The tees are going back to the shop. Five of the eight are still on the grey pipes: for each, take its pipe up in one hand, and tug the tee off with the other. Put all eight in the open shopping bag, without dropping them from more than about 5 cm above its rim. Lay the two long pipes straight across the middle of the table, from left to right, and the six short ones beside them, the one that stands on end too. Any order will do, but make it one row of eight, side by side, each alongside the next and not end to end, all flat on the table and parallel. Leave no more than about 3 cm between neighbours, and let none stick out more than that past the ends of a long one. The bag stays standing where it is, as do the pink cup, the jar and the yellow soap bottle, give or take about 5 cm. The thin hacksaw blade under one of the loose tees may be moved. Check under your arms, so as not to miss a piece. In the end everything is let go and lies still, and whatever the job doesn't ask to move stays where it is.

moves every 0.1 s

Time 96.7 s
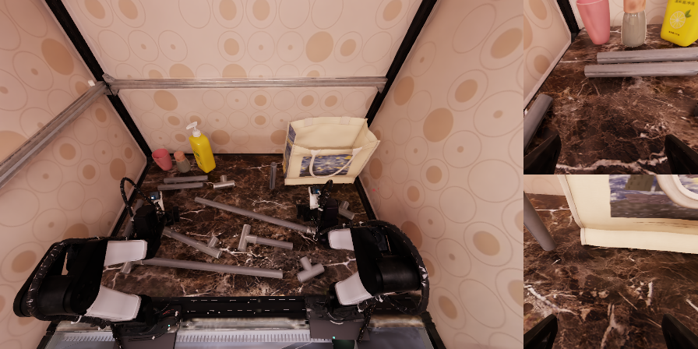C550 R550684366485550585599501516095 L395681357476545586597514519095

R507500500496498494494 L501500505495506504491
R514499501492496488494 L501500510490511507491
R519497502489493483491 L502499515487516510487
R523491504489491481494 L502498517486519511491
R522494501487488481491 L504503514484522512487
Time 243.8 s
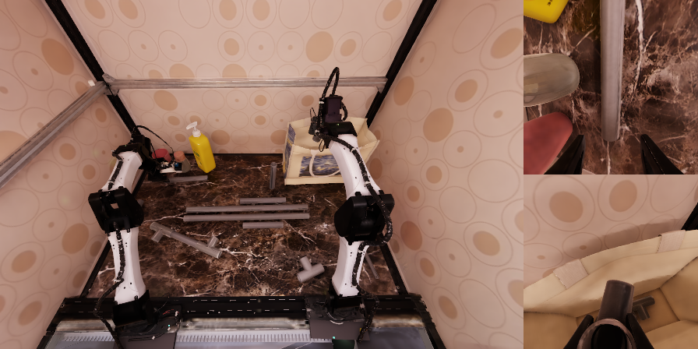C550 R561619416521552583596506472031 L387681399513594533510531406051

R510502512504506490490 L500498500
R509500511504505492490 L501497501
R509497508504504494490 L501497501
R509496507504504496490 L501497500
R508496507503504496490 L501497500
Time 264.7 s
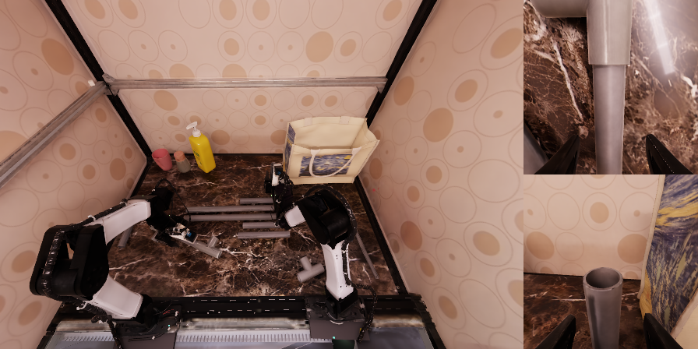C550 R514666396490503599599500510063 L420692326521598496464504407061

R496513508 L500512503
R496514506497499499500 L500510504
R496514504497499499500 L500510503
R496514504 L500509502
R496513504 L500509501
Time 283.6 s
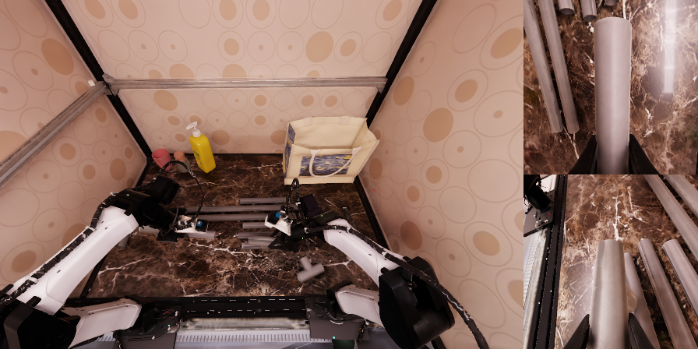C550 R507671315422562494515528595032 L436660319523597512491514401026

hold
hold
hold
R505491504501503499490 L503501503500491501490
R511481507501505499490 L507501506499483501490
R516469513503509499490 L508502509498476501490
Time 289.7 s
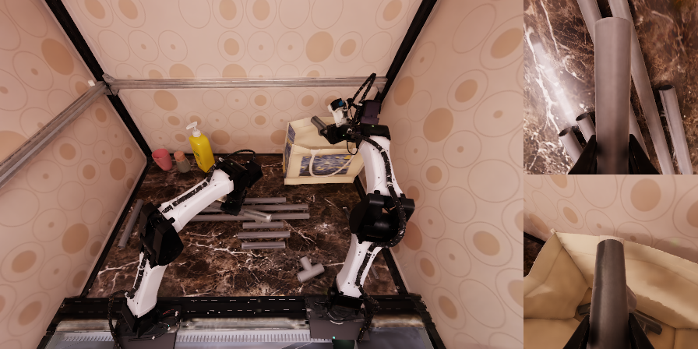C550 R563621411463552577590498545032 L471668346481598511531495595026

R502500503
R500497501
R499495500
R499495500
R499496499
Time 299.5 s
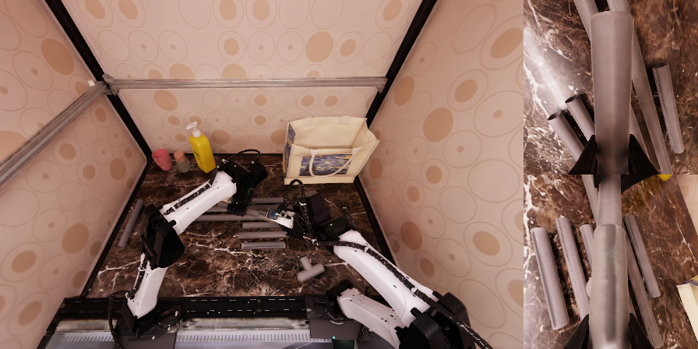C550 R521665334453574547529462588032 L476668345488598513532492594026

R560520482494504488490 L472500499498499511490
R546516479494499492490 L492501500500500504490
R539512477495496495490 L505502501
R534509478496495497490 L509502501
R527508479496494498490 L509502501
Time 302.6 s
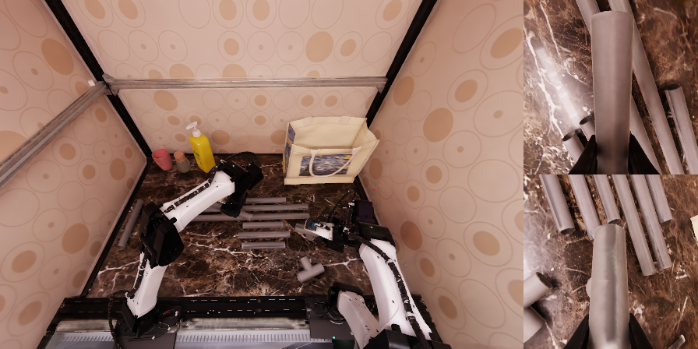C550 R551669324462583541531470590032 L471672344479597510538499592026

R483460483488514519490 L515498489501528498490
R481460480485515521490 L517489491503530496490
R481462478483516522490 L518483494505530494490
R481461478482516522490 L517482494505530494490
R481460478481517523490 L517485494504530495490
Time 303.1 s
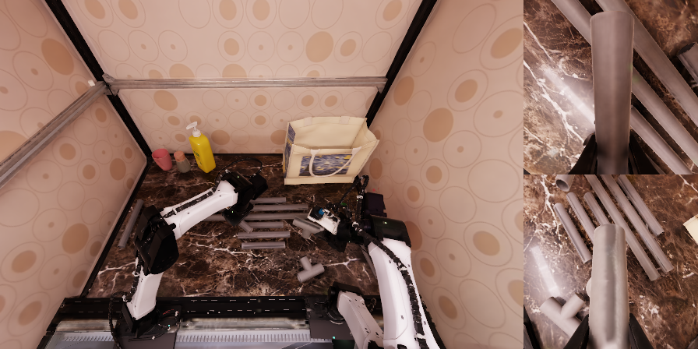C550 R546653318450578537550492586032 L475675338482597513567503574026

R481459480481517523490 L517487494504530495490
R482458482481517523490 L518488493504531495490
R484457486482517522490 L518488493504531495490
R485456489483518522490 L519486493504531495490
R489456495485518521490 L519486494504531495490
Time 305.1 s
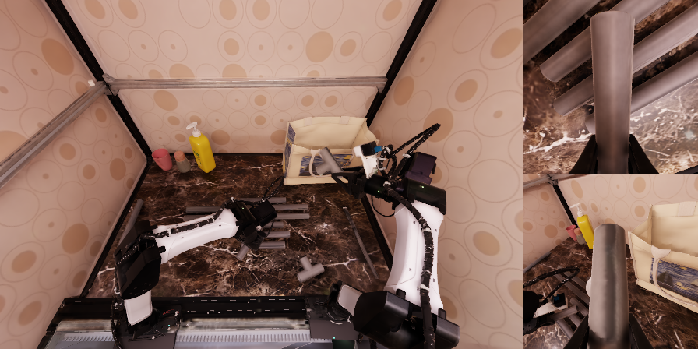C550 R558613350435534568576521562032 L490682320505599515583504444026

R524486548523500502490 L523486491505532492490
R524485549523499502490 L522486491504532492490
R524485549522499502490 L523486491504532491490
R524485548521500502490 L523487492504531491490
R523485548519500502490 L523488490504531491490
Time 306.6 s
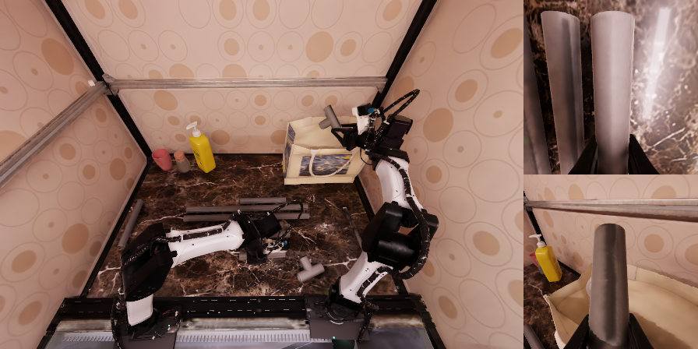C550 R567610400439518577579505562031 L499691310517598503506502400026

R502530524483513489490 L515492502502504492490
R503530520484513489490 L513492502501503493490
R503525520485512488490 L513492501501503493490
R502520516489510490490 L511492501501502494490
R502518514490509491490 L509493501501501495490
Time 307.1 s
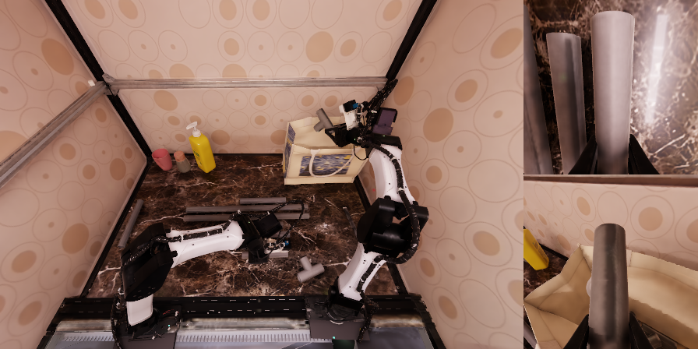C550 R565616405449537578585506553032 L502691310522598503504502400026

R504517512491508492490 L505494501501500497490
R504515514492508491490 L503494500
R502514514493507491490 L501495500
R501514513492507491490 L500495500
R501513512493507492490 L500495500
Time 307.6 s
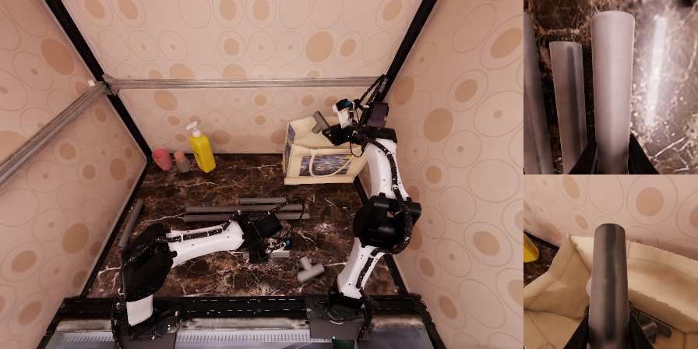C550 R563619408456548576588504548032 L502690310523597503503503400026

R504511510495506494490 L500496500
R505510508497505495490 L500497500
R507508508499504496490
R506505509500503497490
R505504510501503497490
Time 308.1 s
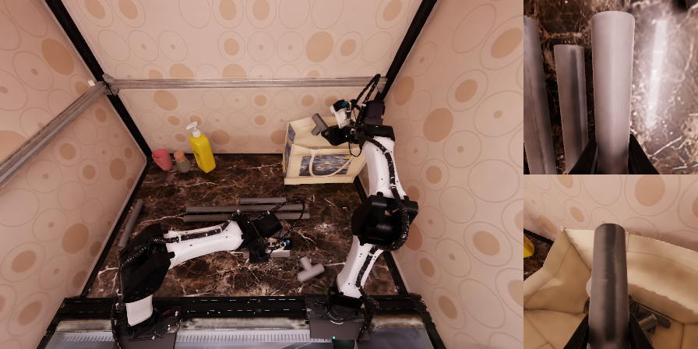C550 R563620408459553575589504546032 L503689310524597504503503400026

R505503510501502497490
R504503508501502497490
R502500506
R500498503
R499496502
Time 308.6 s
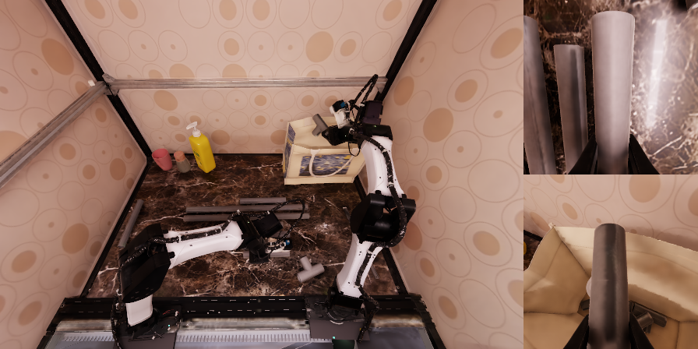C550 R565622410462554575590502544032 L503689310524597504503503400026

R500497502
R500497502
R500498501
hold
hold
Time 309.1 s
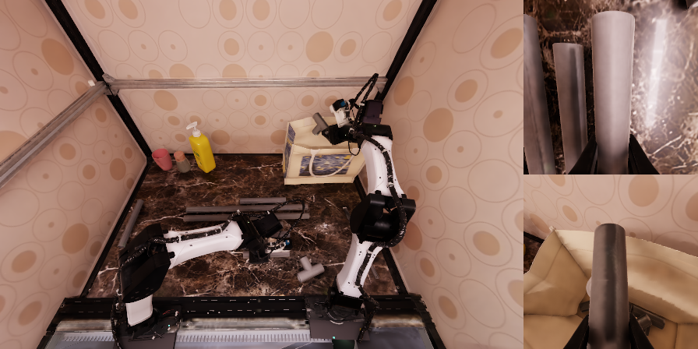C550 R564621410463553576590501544032 L503689310524597503503503400026

hold
hold
R500501500500500501536 L499504500499500503490
R500501500500500501536 L499508498498501505490
R500501500500500501529 L499512498498501506490
R500502499 L498519497497501506490
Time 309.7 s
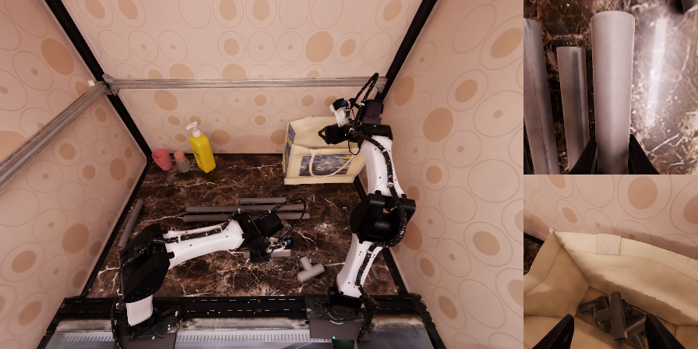C550 R565621410463552577590500544066 L503688310523597504503503400026

R500496490497501501500 L494525497497500507490
R501490481496502500500 L493525497496500507490
R500487467493503498500 L494522498497500506490
R499480455493505496500 L495520498497500505490
R499473446494506493500 L496517498498500505490
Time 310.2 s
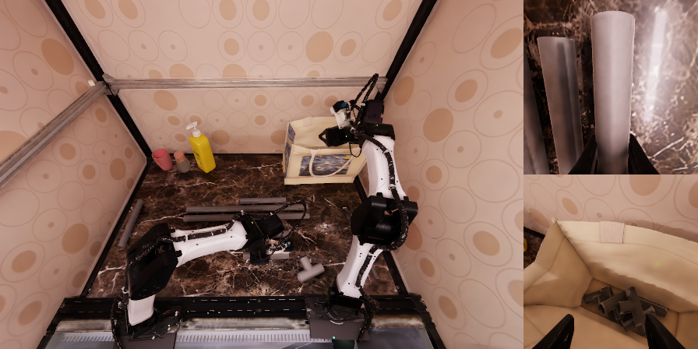C550 R565620405465558574591502542066 L502692309519598502503501400026

R499473441494506491500 L496516498498500504490
R498481442493505489500 L497515499498500504514
R498494443491505488500 L497514499498500504512
R499509445490506488500 L497514498498500504510
R500515445490506488500 L497513499498500503500
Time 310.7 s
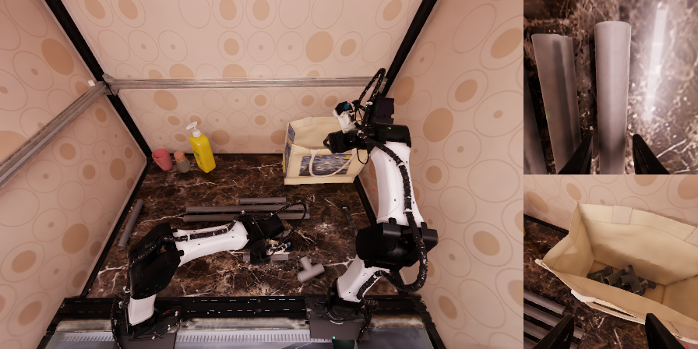C550 R564613388475564573593494537066 L502693309518598501503501400037

R500517447491506488500 L498511499
R500516449493506488500 L499506500
R499519452493506489500 L501498501500500499500
R499522454493506489500 L502492501
R499523457494505491500 L504484502502500496500
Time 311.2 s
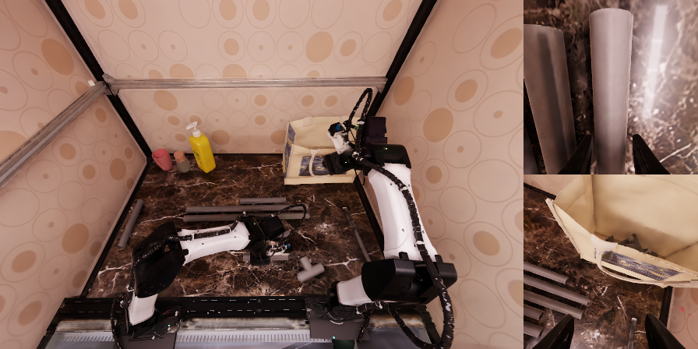C550 R561621370487574566593486534066 L501695309516599500503500400037

R499525459494505492500 L505476503503500494500
R498525461494505494500 L506466504505500491500
R497525464495506495500 L508455505506500488500
R496526467494505497500 L501451506506499490500
R496528468494505498500 L492456505504498493500
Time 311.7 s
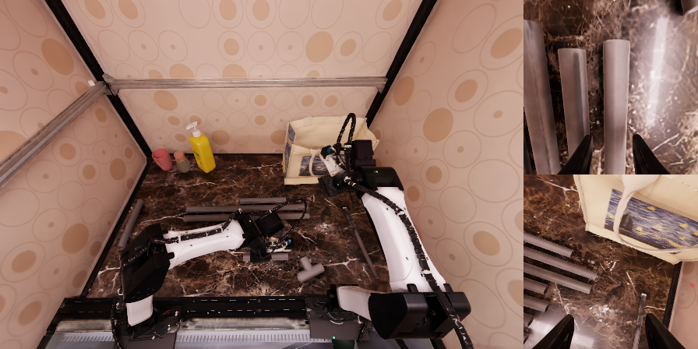C550 R558634355493581559592483534066 L503687310523597504503503400037

R495529469494504499500 L477470507502496497500
R494531469493503500500 L465480509502494499500
R493531470493502500500 L454487512501491500505
R492531472493502501500 L451490513502490500505
R491533472493501501500 L454490513502490499506
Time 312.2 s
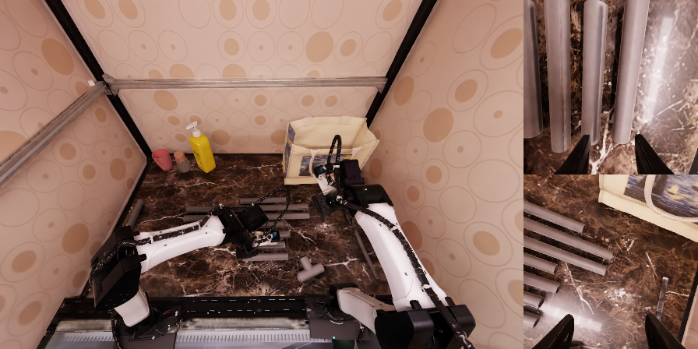C550 R554647344493587550592487536066 L491682313523597507511504401041

R491533472493500501500 L456491512503490499500
R492533472493500501500 L458491513503490499500
R491532472493500500500 L458492514504490499500
R491532471493500500500 L458492514504489498505
R491532471493499499500 L457493514504488499505
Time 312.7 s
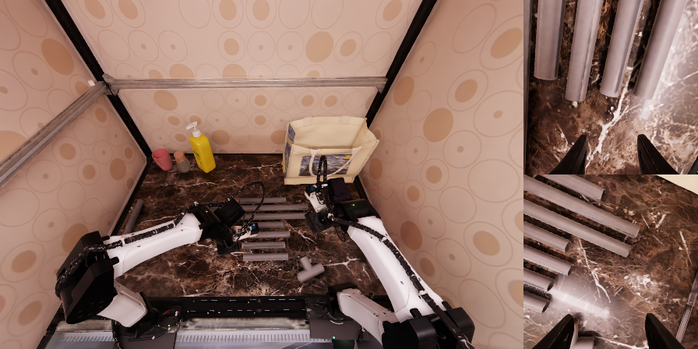C550 R548663332490592538591493541066 L472681317519598511527505404047

R493531469492500498500 L457493513504488499506
R493531468492501497500 L458494513504488499500
R494529465491502496500 L457495512503487499500
R495528463489503496500 L457495513503486499500
R496524461488505495500 L457495512503486500505
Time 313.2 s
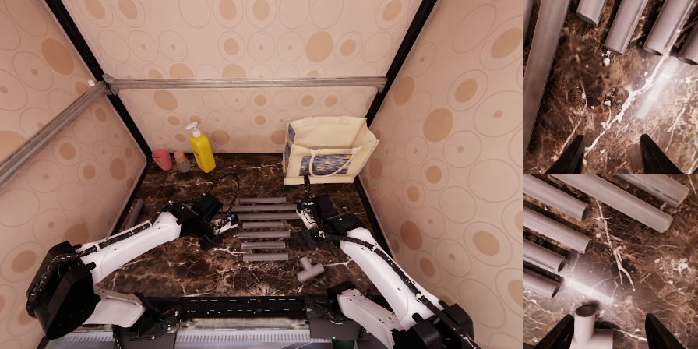C550 R543674322490595528589496545066 L457680321516598515543506410051

R498523456485507495500 L456496511503486500505
R499521451483509495500 L456497510503485501505
R502519448481511495500 L455497509502485501500
R505512460485510495500 L455497509502484501500
R509507472490508496500 L455498508502484501500
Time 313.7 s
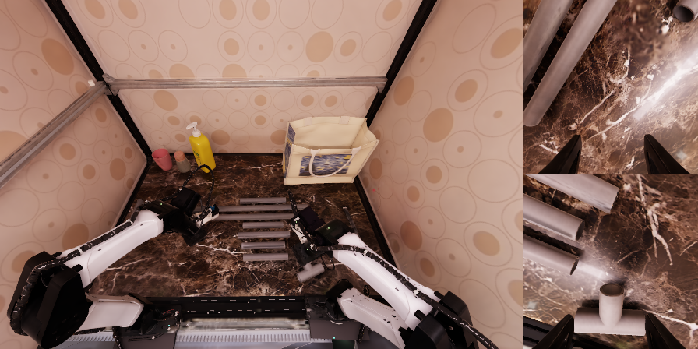C550 R539681308494599513591500542066 L440680327512597520562508422057

R511504482493506496500 L455499506502484501500
R510503485495504496500 L455499506501484502500
R510503486495503496500 L456498507501484502500
R509503487496502497500 L456498508501484502500
R508503489496501497500 L456498508501484501500
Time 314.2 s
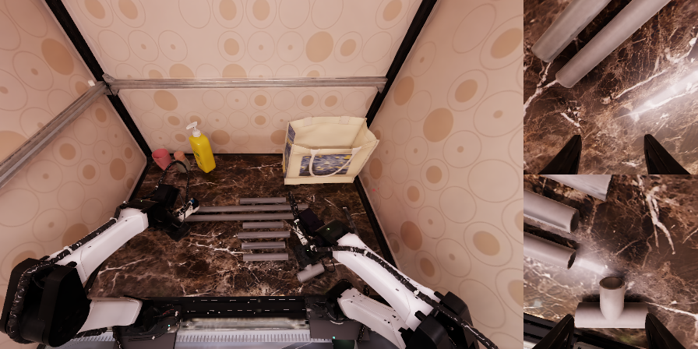C550 R540681306496599509593501537066 L420680331504598522580510441057

R506502492498500498500 L456498508501484501500
R503500497 L457498510501484502500
L458498511501485502500
L458497513502485502500
L456497512502485502500
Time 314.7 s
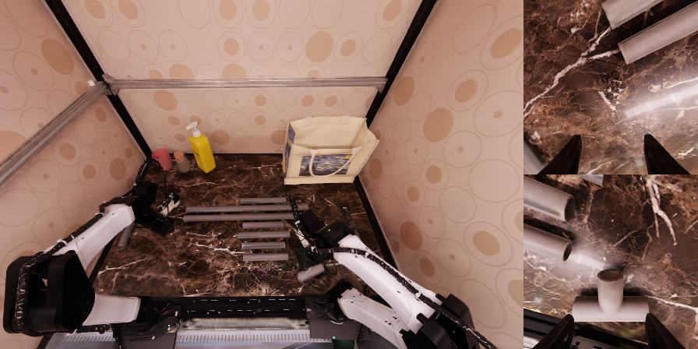C550 R541681304497600507593500537066 L403681334498598521591510461057

L456497513502485502500
L456497514502486502500
L457497515502487502500
L456497514502487502500
L456497514502488502500
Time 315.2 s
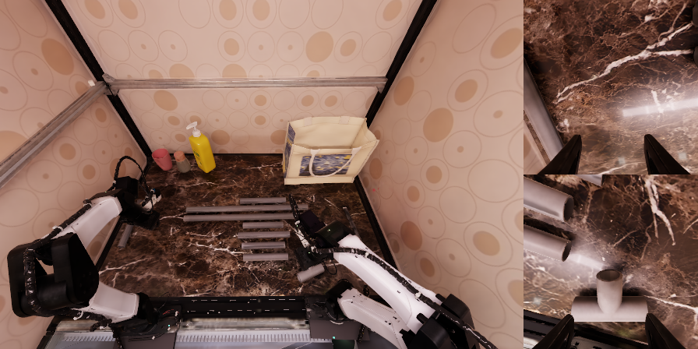C550 R541681304497600508593500537066 L386681338493598519597511480057

L455497514502488502500
L455497513501489502500
L455497512501489503500
L470497507500493502500
L473498505500494502500
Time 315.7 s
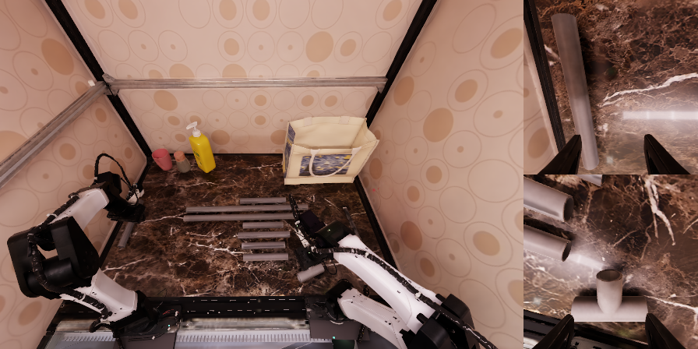C550 R541681304497600508593500537066 L371681343488598518599513494057

L476498504500495501500
L473499504500494501500
L479498502500495501500
L483498501499497501500
L485498501499497501500
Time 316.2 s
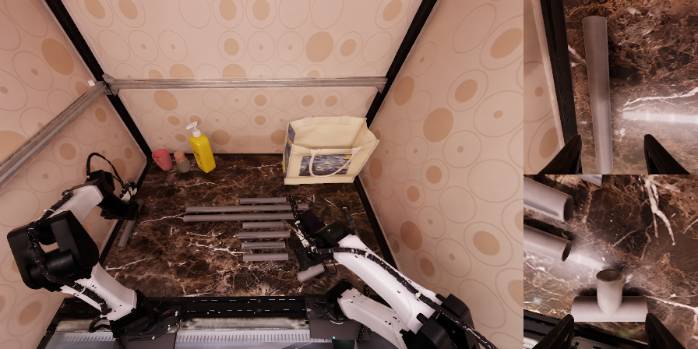C550 R541681304497600508593500537066 L363681345486598517599514500057

L484498501500497501500
L485499500500497501500
L487499499
L487498501500498501500
L487498501500498500500
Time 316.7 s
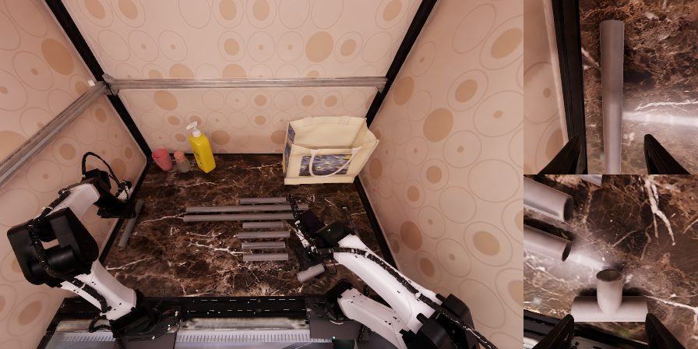C550 R541681304497600508593500537066 L359681346486598516599514503057

L487498500500498500500
L490499499
L494499498
L496499498
L496498498
L496498498
L496498498
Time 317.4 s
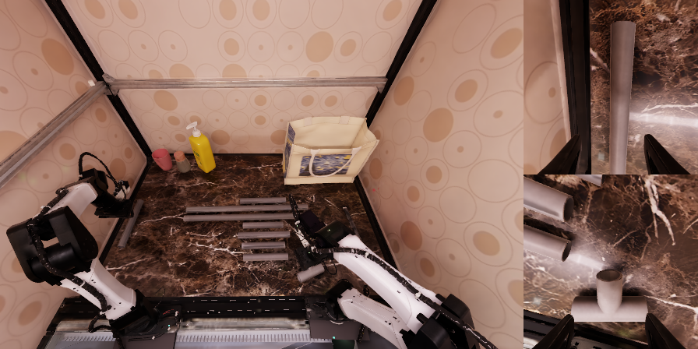C550 R541681304497600508593500537066 L357681346486598516599514505057

L497498499
L498499499
hold
hold
hold
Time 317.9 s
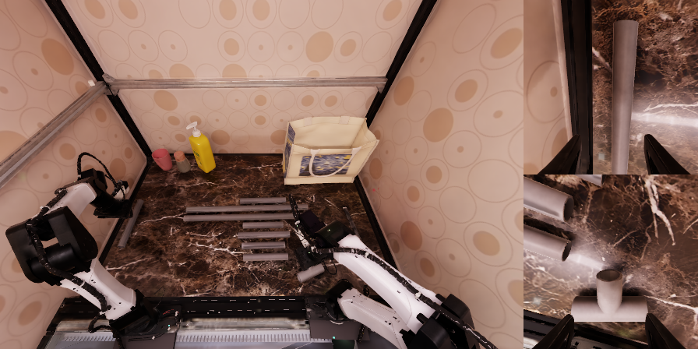C550 R541681304497600508593500537066 L356681346486598516599514505057

R500508500 L501506498498499499500
R500517499500499500500 L502513496495499498500
R501527498 L503522494493499497500
R501532497499498499500 L503525493492499496500
R500528499 L504523493493499496500
R499523502 L503519494494499497500
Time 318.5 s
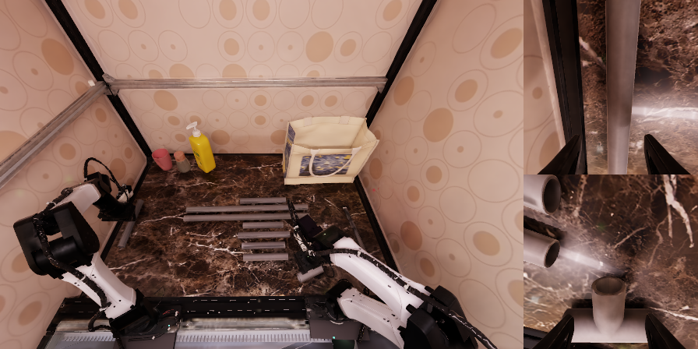C550 R542689303498600506592499538066 L357688345489599509599511504057

R499520502 L503516495496499497500
R500518501 L503514496496499498500
R500515500 L503513496496499498500
R500514499 L503512496496499498500
R501514498 L503512496497499498500
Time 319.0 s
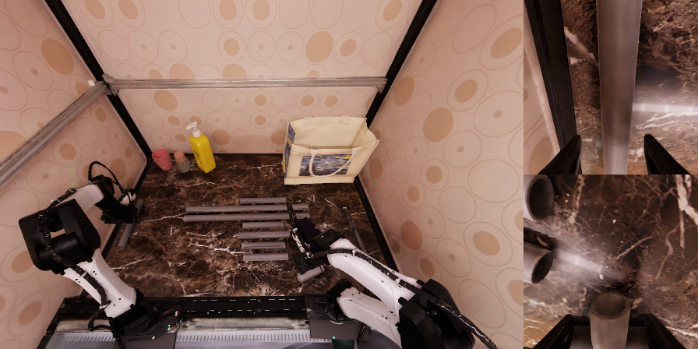C550 R541694304497600508592499539066 L357692344491599505600509503057

R502513497 L503510496497499498500
R502510497 L502508497
R502508497 L502508497
R502507497 L502507497
R503507496 L502506497
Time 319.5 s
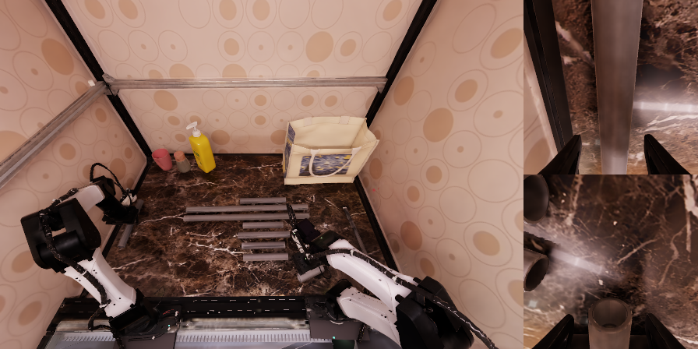C550 R541696304497600508592500539066 L358694343492600504600508503057

R502505496 L502506497
R501503498 L502506497
L502506497
L502506497
L502506497
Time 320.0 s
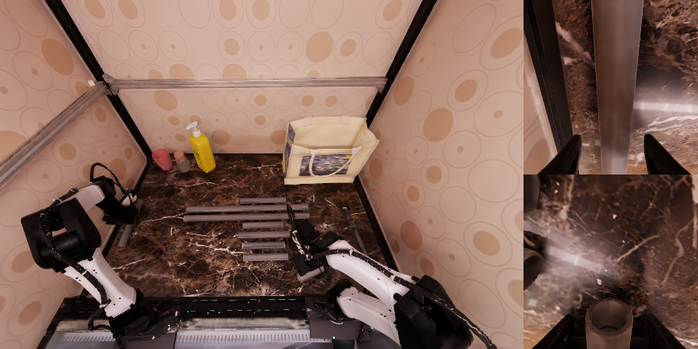C550 R542697304497600508592499539066 L358694344492600504600508503057

L502505497
L502503498
L501501499
hold
hold
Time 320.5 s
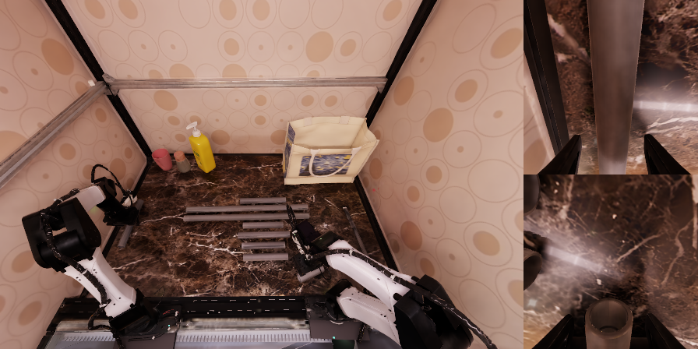C550 R542697304498600508592499539066 L358696343493600503600507504057

R500500499499500500460 L501500500499500500460
R500500499499500500460 L501500500499500500460
R500500500500500500460 L501500500499501500460
R500499500500500500468 L501500500499501500474
R500499500500500500468 L501500500499501500475
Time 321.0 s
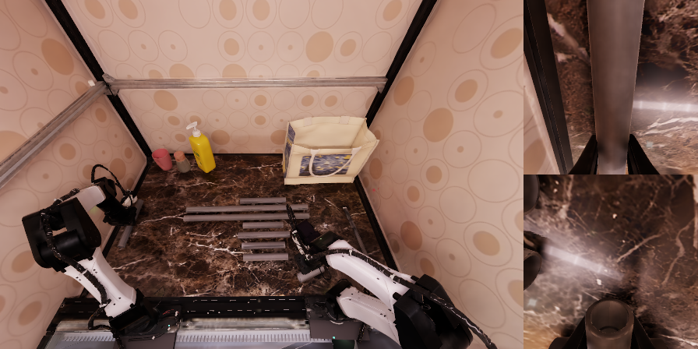C550 R542697304498600507592499539033 L358696343493600502600507504026

R500499500500500500468 L500500500499501500475
R500499500
hold
hold
hold
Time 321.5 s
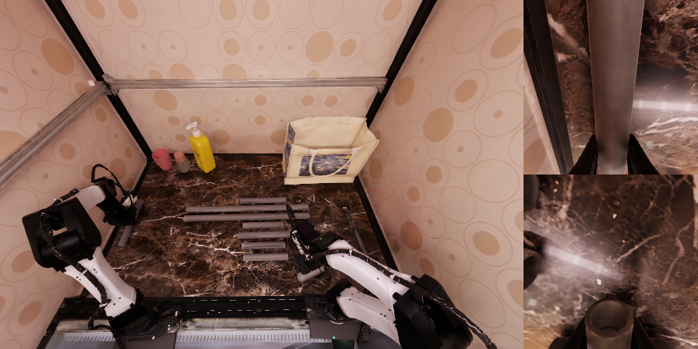C550 R542697304498600507592499539033 L358695343493600502600507504026

R500495501 L501489499
R500490501 L502477499
R500483501 L509466497500503500490
R499476502 L515458498502506500490
R498468503 L527459494504510500490
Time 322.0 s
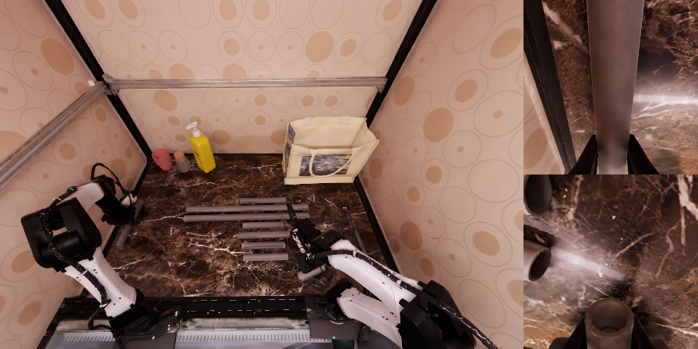C550 R541693304497600508592499539033 L360691341494600498600506502026

R500464501 L536460493505513500490
R501463501500501500490 L542467490506515500490
R503464502500502501490 L544476487504515500490
R507465510502506501490 L545483486504515499490
R508464518504509502490 L544484487505514499490
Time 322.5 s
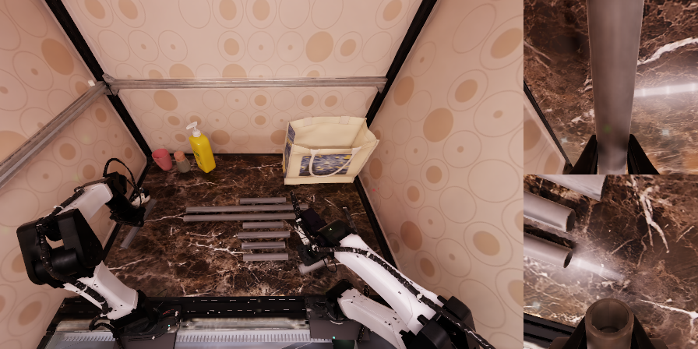C550 R541679307496599512593500536033 L376684336494600499598506483026

R509464524506510503490 L543485488505514499490
R508464528507510503490 L543485490506514499490
R508466529508509503490 L544486490506514498490
R508466531508508503490 L544487489506513498490
R508466532508506502490 L545488489506513497490
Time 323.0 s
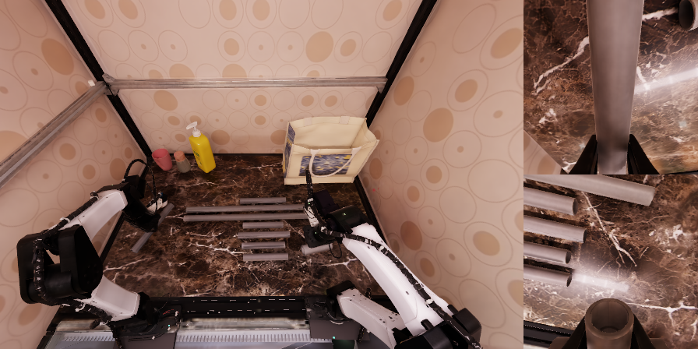C550 R545665318494597522598501522033 L393681331494600501593506464026

R507465533509506502490 L545489489506513497490
R506466533509505502490 L545490488505512496490
R507466533509505502490 L545491487505511496490
R508465534509504502490 L545491487505511496490
R508465535510504501490 L545492486505511496490
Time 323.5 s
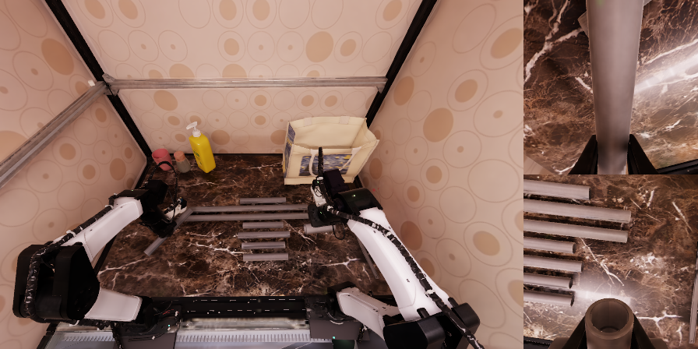C550 R547652331494594533599501513033 L411680327495600504583506445026

R507464535510503501490 L545492486504510496490
R507464534510503501490 L544493485504510496490
R508463535510503501490 L544494485503510495490
R508464535510503501490 L544494484503510495490
R508464535510502501490 L544494485503509495490
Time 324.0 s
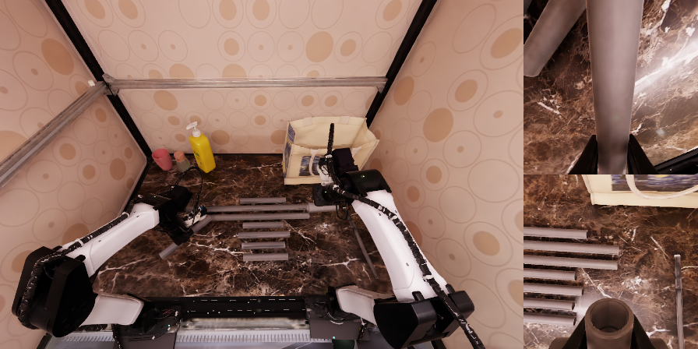C550 R550640343495590543600502509033 L426680322497600505573506432026

R508465535510502501490 L544494485503509495490
R508465536510502500490 L544494485503509495490
R507465537510502500490 L544494486503509494490
R507465538510501500490 L545494487502510494490
R509466538510501500490 L546494489502510494490
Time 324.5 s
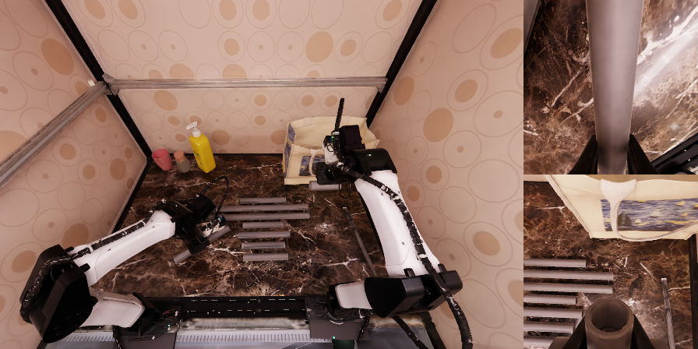C550 R552626358496584554600501505033 L445680315498600505558505418026

R510468538510501500490 L548494491502510494490
R509469539510501500490 L549494491502510493490
R508470541510501500490 L549494491502510493490
R507470542510501500490 L549494491502510493490
R508472543510501500490 L550494490502510493490
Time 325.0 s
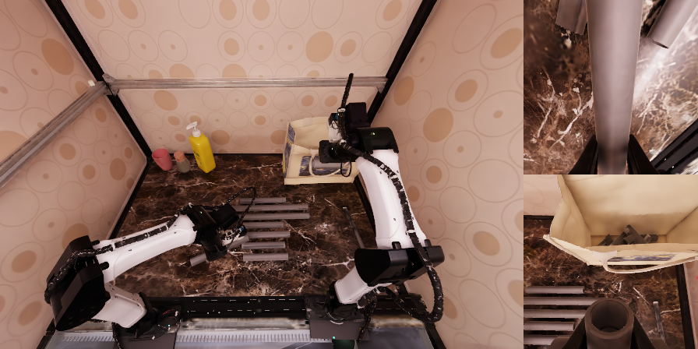C550 R555615373498577563600501503033 L461681310500600505542505409026

R508474544510501500490 L550494490502510493490
R509478544511500500490 L550494489501510493490
R509480546511500499490 L551494489501511493490
R509483548511500499490 L551495489500511493490
R508483552513500499490 L550495488500511493490
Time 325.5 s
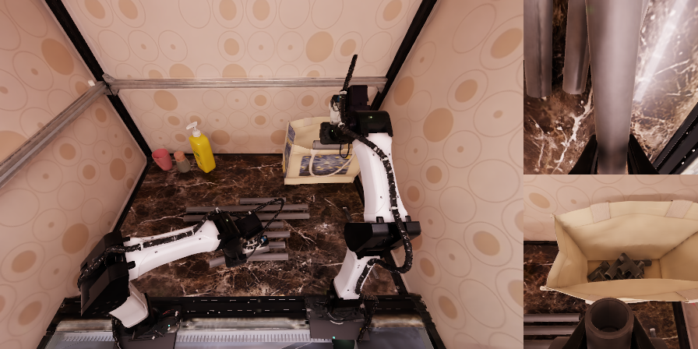C550 R558609389499570571600500501033 L479682306502600505526505404026

R508490552513500499490 L549496487499512493490
R509494552513501500490 L548496486499513493490
R509497554514501500490 L548497485499513494490
R508499555516501500490 L548498484499514494490
R507504550516501500490 L537507487499511495490
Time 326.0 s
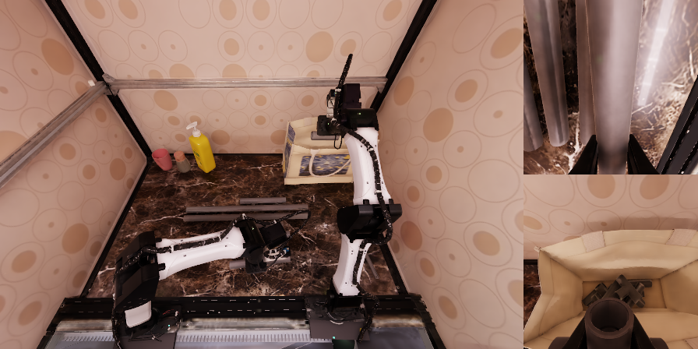C550 R559613405501564577600499500033 L497684301505600505510504401026

R506505544515500500490 L525513490498508495490
R506504539514500500490 L516515494498506496490
R506493530514500500490 L513509497499504495490
R505494526513500500490 L511503498499503495490
R504498523511500500490 L508498498499501495490
